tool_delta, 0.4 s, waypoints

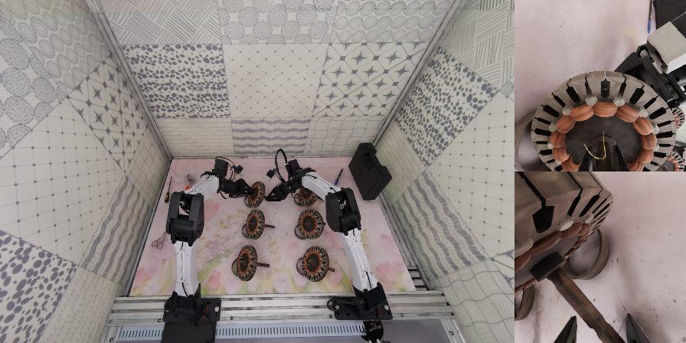R 57 875 551, -78 62 -10, 34 55 76, 37. L -34 822 546, 81 57 11, 58 -79 -20, 17. Camera 906, 0 77 63, 100 0 0

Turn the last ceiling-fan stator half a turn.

R501503497499502501498 L498505503500500610483
